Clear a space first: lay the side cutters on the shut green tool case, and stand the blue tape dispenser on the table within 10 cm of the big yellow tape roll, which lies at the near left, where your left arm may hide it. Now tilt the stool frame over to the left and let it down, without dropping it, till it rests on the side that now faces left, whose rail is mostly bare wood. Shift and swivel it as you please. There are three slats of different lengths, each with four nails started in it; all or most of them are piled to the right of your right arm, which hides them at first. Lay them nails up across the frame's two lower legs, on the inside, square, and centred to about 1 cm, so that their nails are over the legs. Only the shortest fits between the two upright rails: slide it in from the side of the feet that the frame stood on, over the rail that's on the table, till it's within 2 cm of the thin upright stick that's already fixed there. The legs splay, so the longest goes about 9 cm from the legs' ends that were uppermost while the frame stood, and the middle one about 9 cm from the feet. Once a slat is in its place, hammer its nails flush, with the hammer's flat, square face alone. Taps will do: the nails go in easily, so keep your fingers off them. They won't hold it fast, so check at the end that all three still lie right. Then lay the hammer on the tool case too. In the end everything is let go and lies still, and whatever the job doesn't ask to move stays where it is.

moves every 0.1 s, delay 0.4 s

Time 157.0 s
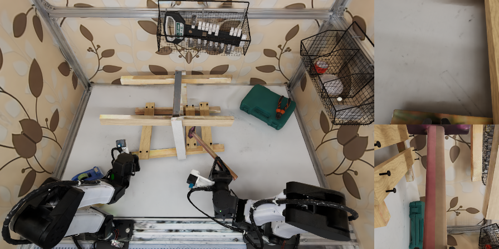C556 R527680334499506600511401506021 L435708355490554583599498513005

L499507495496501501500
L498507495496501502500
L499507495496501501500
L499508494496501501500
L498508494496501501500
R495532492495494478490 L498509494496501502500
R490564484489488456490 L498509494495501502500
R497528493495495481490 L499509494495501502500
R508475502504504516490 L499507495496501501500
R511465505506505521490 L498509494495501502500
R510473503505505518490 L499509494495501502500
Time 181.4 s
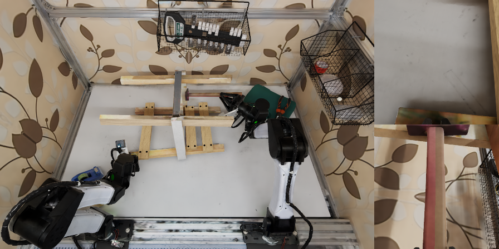C556 R537681412421494562496401486020 L434708355488554583599499515005

R497548489487497498490 L502506497497502500500
R494644485461496493490 L502506497497502500500
R497574491480498497490 L502506497497502500500
R500473495507499503490 L502506497497502500500
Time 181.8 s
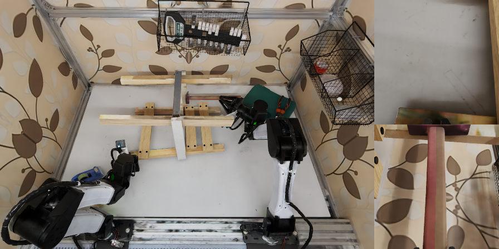C556 R538681412422495563496401487021 L434708355488554583599499515005

R499438493517499503479 L502506497497502500500
R499452493514498503480 L502506497497502500500
R499479494507498502480 L502506497497502500500
R499501496500499502480 L502506497497502500500
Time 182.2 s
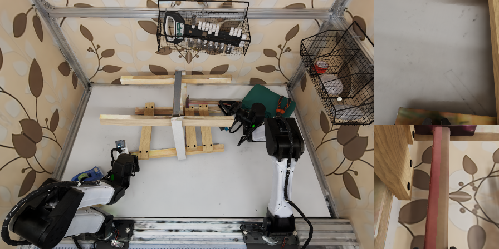C556 R538692413422502563495400497021 L434708355488554583599499515005

R500506497 L502506497497502500500
R500506497 L502506497497502500500
R500506497 L502506497497502500500
R499507497 L502506497497502500500
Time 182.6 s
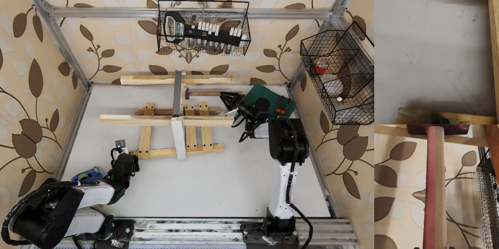C556 R537677412422491562496402482020 L434708355488554583599499515005

R500508497 L502506497497502500500
R500508498 L502506497497502500500
R499506499 L502506497497502500500
R500505500 L502506497497502500500
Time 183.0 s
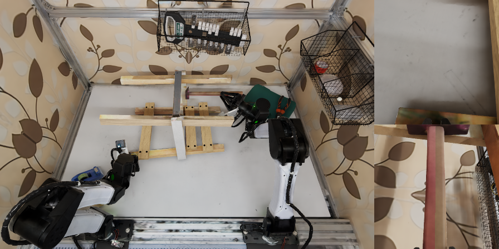C556 R537676412422491562498402482020 L434708355488554583599499515005

R499505500 L502506497497502500500
R512509500497500500490 L499501491492502502500
R525513500495501500490 L497496485488502504500
R536517503488507503490 L498486486488503503500
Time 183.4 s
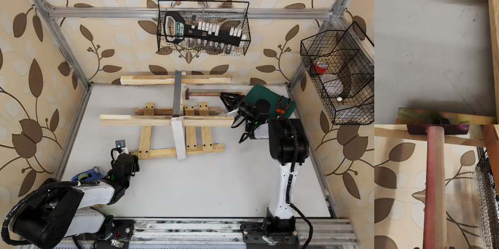C556 R537677411422491562498402483020 L434708355488554583599499515005

R545520508482513505490 L503474493494504500500
R544517510474519510490 L508469491500507497500
R540510511469522513490 L514457493508510492500
R540498510468524517490 L519444492515515487500
R542485510469526520490 L522440489516519486500
